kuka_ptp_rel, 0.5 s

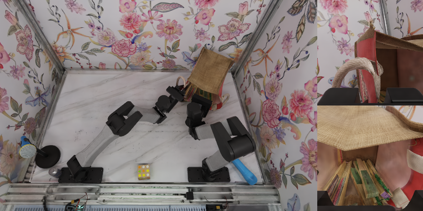R joints 21 87 20 51 49 12, 353 -301 85, 86 -48 -18, -49 -87 0, 46. L joints -52 153 101 70 -8 13, 458 -222 118, 69 -65 32, -63 -76 -17, 8. Camera -198 -43 932, 54 -2 -84, -1 -100 2

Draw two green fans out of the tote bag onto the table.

R: PTP_REL {A1 -1.61, A2 -2.52, A3 -1.27, A4 -3.55, A5 -7.03, A6 -1.64}
R: GRIP(54.3)
L: PTP_REL {A1 0.02, A2 0.05, A3 0.02, A4 -0.01, A5 0.52, A6 0.01}
L: GRIP(0.0)
